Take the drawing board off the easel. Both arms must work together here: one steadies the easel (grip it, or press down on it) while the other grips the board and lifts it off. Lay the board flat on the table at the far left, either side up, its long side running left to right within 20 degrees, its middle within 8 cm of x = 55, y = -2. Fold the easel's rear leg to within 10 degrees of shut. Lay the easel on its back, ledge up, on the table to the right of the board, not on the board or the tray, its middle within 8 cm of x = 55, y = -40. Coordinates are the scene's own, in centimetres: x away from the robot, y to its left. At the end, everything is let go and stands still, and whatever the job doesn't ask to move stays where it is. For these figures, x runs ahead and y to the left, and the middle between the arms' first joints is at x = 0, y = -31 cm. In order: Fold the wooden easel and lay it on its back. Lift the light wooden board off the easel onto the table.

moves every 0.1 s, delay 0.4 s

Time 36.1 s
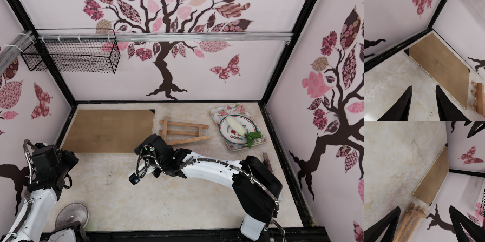C551 R465683350441567545447426541092 L386684352474559576572459556044

R515514495496502494500
R510506497497501496500
R505500499
R502497500
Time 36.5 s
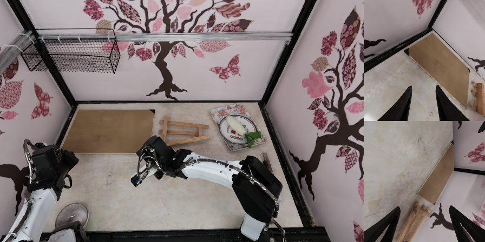C551 R468687348446573543443431545092 L386684352474559576572459556044

R499495501
R498494502
R498495502
R498496502
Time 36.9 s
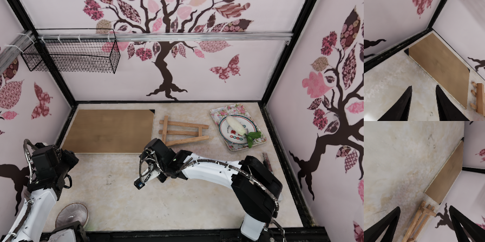C551 R471690346450577541440436548092 L386684352474559576572459556044

R497496502
R498497502
R497497502
R497497502
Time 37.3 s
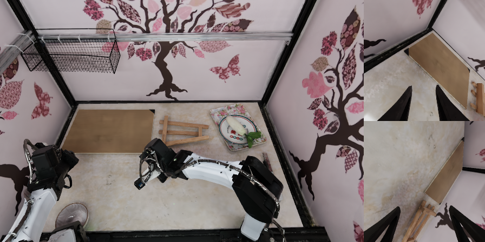C551 R471690347450576541441435548092 L386684352474559576572459556044

R497497501
R498499500
hold
hold
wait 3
